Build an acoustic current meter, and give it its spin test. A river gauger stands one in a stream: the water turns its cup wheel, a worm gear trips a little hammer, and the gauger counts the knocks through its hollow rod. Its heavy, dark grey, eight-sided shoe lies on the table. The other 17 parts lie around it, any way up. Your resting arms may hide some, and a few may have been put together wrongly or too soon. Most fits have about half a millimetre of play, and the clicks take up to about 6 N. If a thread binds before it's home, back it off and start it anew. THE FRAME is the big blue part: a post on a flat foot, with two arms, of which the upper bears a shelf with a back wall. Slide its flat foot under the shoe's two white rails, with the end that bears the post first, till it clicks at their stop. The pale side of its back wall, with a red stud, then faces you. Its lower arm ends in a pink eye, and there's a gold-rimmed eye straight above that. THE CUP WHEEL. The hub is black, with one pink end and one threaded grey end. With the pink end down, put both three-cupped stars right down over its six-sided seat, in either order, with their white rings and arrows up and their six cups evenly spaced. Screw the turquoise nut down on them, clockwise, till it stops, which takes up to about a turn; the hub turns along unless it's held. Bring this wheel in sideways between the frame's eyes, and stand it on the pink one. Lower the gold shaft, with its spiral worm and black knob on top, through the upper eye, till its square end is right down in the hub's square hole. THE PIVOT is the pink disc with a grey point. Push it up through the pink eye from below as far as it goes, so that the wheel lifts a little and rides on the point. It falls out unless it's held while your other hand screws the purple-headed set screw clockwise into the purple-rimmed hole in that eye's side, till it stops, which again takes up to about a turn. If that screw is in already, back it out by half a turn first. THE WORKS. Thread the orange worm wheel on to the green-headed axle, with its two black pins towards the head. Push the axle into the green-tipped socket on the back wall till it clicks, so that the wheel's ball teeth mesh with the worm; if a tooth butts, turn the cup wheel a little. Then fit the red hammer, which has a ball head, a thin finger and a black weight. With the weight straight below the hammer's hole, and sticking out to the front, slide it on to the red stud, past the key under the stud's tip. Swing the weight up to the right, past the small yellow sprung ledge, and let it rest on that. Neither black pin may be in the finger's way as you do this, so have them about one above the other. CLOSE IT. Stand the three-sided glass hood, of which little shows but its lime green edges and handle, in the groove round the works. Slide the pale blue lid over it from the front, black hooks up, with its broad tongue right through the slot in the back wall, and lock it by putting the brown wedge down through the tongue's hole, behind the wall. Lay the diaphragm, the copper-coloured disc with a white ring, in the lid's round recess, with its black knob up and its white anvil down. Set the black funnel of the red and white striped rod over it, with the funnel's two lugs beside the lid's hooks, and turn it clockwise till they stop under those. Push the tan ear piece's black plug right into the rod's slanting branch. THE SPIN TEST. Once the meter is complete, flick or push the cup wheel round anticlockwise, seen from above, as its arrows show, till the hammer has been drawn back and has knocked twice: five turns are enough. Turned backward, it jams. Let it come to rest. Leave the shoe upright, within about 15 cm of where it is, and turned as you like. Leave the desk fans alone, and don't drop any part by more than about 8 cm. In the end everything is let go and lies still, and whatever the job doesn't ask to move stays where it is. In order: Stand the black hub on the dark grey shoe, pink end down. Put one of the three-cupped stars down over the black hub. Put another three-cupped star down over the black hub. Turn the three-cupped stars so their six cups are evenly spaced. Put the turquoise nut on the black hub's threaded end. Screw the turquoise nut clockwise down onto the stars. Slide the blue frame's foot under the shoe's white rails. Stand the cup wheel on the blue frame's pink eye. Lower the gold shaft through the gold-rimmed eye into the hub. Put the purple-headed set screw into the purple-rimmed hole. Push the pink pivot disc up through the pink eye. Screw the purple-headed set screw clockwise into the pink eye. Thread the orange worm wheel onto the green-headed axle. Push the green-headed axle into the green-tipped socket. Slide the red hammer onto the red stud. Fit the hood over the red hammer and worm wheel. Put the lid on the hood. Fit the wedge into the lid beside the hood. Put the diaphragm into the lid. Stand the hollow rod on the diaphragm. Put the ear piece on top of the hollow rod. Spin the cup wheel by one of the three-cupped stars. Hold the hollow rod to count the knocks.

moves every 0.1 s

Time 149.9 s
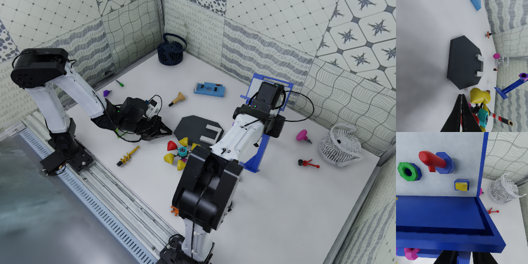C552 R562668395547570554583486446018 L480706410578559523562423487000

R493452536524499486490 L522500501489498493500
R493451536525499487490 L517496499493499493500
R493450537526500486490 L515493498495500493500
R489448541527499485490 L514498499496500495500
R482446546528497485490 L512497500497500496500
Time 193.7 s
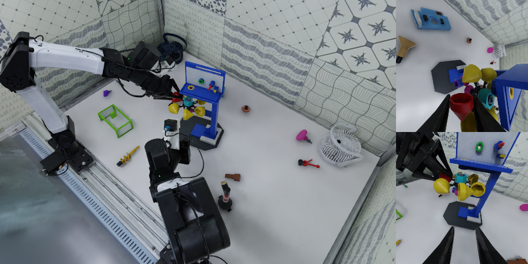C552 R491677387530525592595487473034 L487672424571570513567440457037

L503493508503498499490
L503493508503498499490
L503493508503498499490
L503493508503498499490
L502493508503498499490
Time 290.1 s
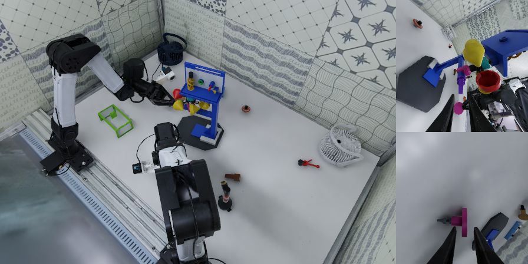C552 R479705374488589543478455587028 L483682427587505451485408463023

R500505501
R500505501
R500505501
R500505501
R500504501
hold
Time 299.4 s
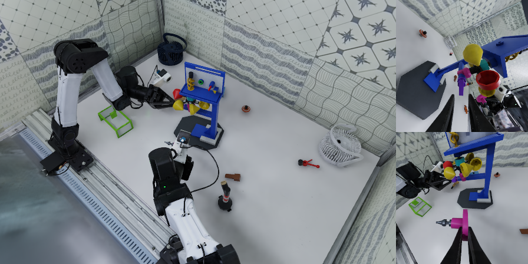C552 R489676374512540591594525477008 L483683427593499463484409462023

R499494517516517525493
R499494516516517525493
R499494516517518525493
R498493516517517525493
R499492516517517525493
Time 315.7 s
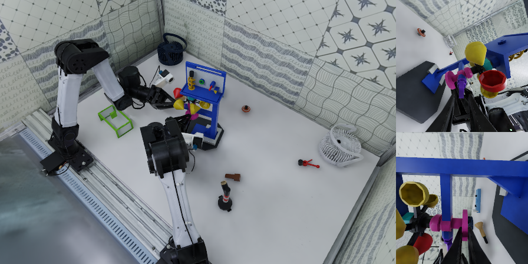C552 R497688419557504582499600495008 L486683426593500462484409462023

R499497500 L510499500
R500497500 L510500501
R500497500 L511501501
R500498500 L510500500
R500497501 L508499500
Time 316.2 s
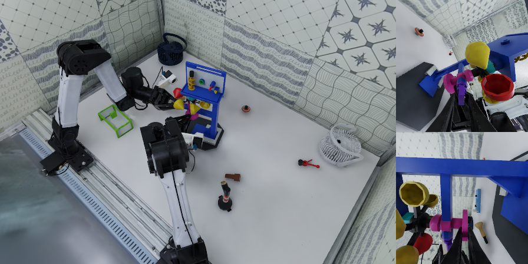C552 R497688419557504582499600495008 L488683425593500462484409462023

R500498500 L505498501
R500497501 L504498502
R500498500 L504497502
R500498500 L504497502
R500498500 L504497501
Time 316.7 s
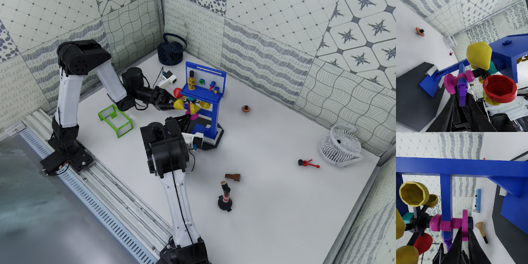C552 R497688419558504582499600496008 L489683425593500463485409462023

R500498500 L503497501
R500498501 L502498501
R500498500 L501498501
R500498500 L501498501
R500498500
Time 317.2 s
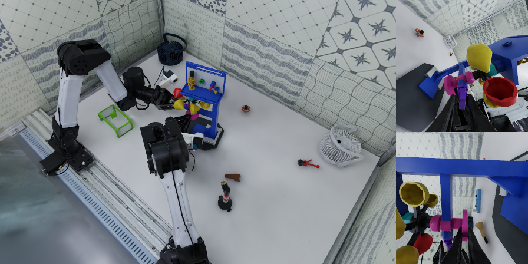C552 R497688419558504582499600496008 L490683425593500463485409462023

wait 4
L500499499500500500495
L500499500500500500495
L499499500500500500490
L500499500500500499491
L500499500500500499493
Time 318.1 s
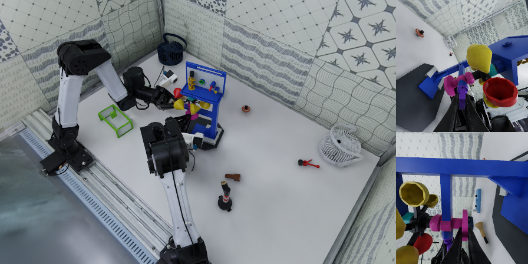C552 R497688419558504582499600496008 L490682425593500463485409462010

L499499500500500500495
L499500500500500500495
L499500500500500500495
L499500500500500500495
L499500500500500500505
hold
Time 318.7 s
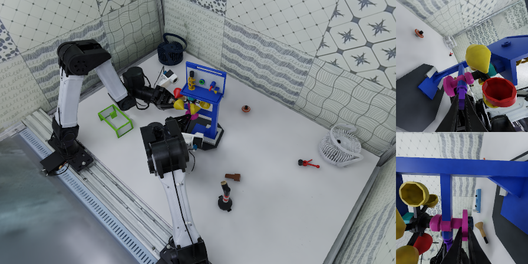C552 R497688419558504582499600496008 L490682425593500463484409461008

hold
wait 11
L500500499520500492500
L501500499541500483500
L501500499558500476500
L502500500567500472500
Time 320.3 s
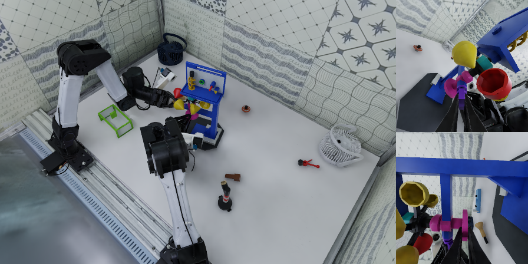C552 R497688419558504582499600496008 L490682425593499463472432432008

L502501500571500470500
L502501500573499469500
L502501500574499469500
L502501500575500469500
L502501500575500468500
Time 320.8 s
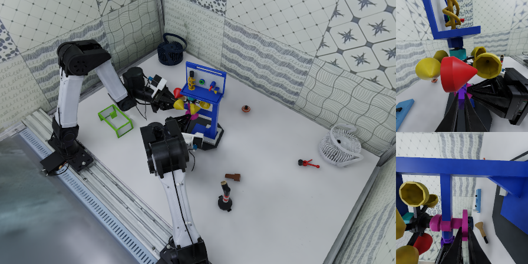C552 R497688419558504582499600496008 L490682425592498462463520409008

L503501500575500468500
L503501500575500469500
L503501500575500468500
L503500501575500468500
L503500501575500469500
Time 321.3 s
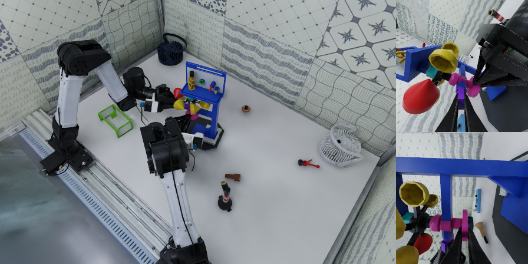C552 R497688419558504582499600496008 L491681425592499460486592464008

L503500501575500468500
L503500500575500468500
L503500501554500477500
L503500501534500486500
L503500501518500492500
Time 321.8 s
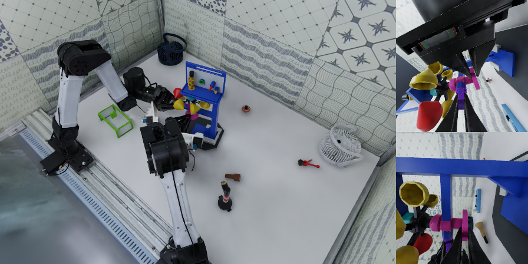C552 R497688419558504582499600496008 L491681425592500460513594530008

L503500502510500496500
L502500502506500497500
L502500501505500498500
L502500501503500499500
L502500501
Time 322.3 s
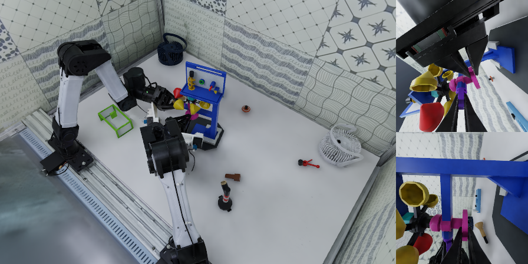C552 R497688419558504582499600496008 L491681425591500460516592536008

L502500501
hold
hold
hold
hold
hold
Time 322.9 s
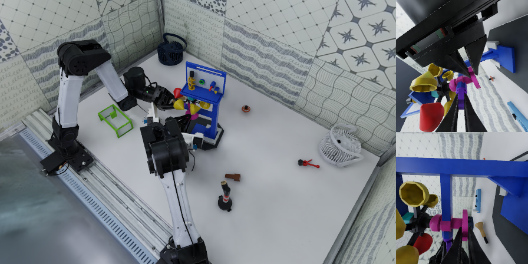C552 R497688419558504582499600496008 L491681425591500459516592537008

hold
hold
hold
hold
L501500500500500500516
L501500500500500500516
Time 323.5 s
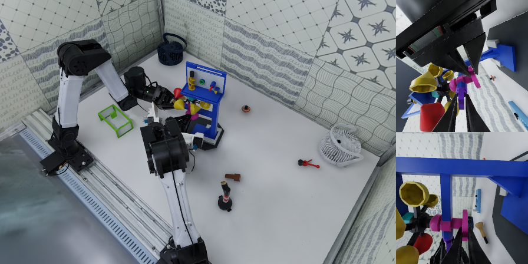C552 R497688419558504582499600496008 L491680425591500459517590539018

L500501500498500501510
L498504498496500502500
L497504497496501502500
L497505497496501503500
L497504497496501502500
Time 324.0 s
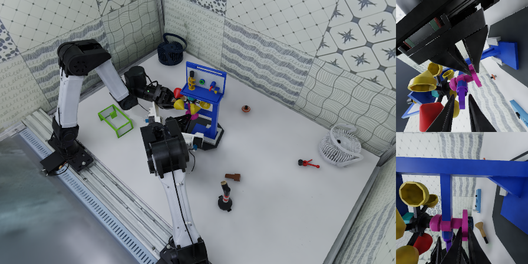C552 R497688419558504582499600496008 L492680425592500460517591539023

L497504498497501502500
L498502499
L499502499
hold
L495500501
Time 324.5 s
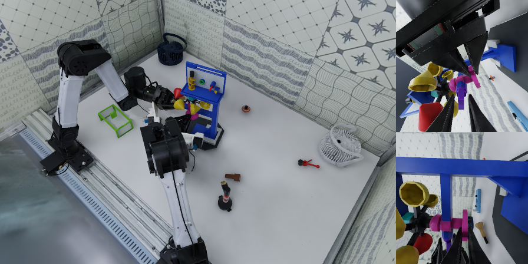C552 R497688419558504582499600496008 L491680425592500460516592537023

L492499503501501499500
L489499504
L488497505502501498500
L488497506
L489496505
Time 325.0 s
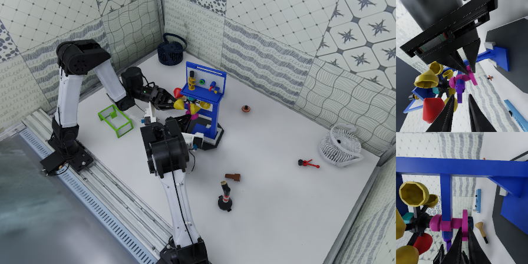C552 R497688419558504582499600496008 L488681426591501459516592536023

L491496505
L491496505501500499500
L492497505
L494496504
L497495503
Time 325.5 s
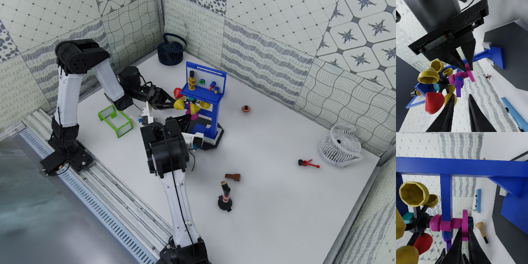C552 R497688419558504582499600496008 L485682427591501459515592536023

L498494502
L498494502
L498495502
L498495502
L499495502
L499495501
L500495501
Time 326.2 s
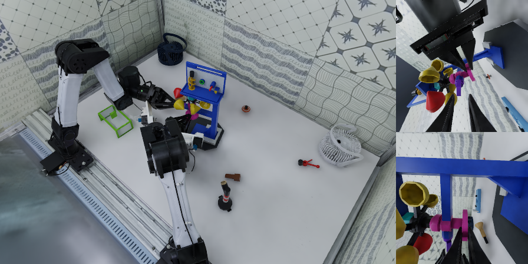C552 R497688419558504582499600496008 L485682427591501459516592536023

L500495500
L500496501
L500498500
hold
L500500500480500509500
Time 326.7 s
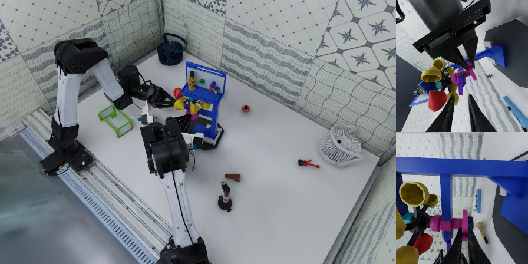C552 R497688419558504582499600496008 L485681427591500459516592535023

L500500500459500518500
L500500500442500525500
L500501500432500529500
L500502500427500532500
L500502500425500532500
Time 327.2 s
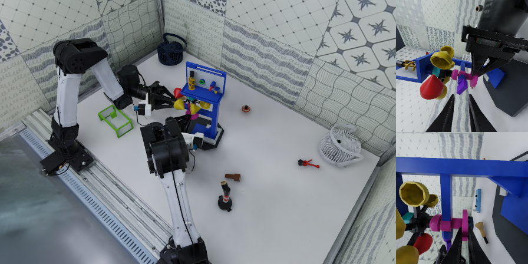C552 R497688419558504582499600496008 L485680428591499459488595470023

L500502500424500533500
L500502500424500533500
L501502501424500533500
L501502501423500533500
L501502501423500533500
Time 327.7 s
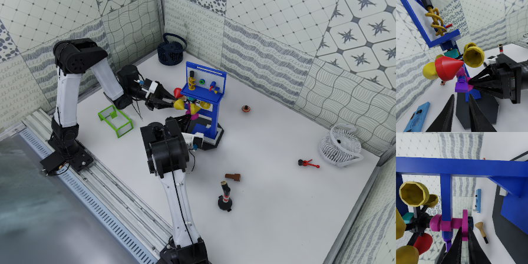C552 R497688419558504582499600496008 L485681428592498461463525411023

L501502501423500533500
L501502501424500533500
L501502501424500533500
L501502501424500533500
L501502501424500533500
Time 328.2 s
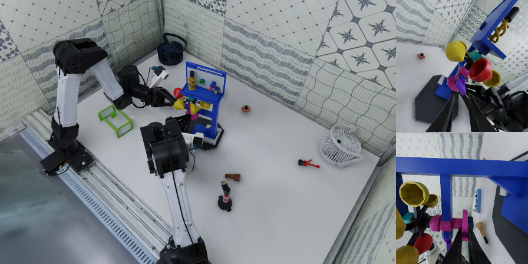C552 R497688419558504582499600496008 L485682427593499462471433432023

L501502501445500524500
L501502501466500515500
L501502501483500508500
L501502501492499504500
L501502500496499502500
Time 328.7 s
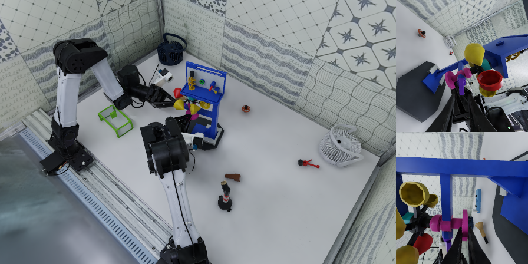C552 R497688419558504582499600496008 L485682427593500462484409462023

hold
hold
hold
hold
L503501499500500501500
L505501499499500502500
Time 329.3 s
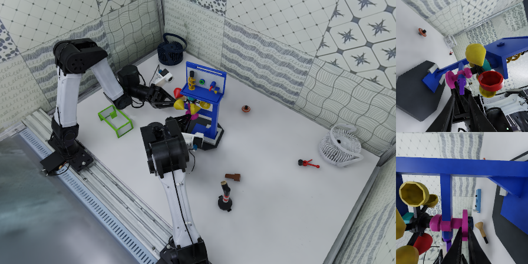C552 R497688419558504582499600496008 L485682427593500463486408464023

L506500499
L507497499499500501500
L507494499
L506492500
L507493500
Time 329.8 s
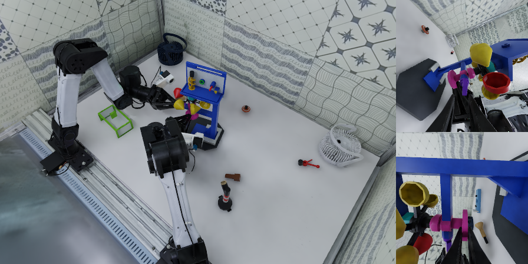C552 R497688419558504582499600496008 L485684427593502463489406466023

L508494499
L510496498501500499500
L512497497
L510498498
L511498498
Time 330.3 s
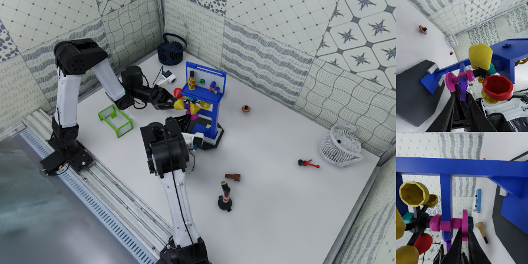C552 R497688419558504582499600496008 L488683426593502463488407466023

L511499498
L510499498
L508499498
L506498499501501499500
L505498500
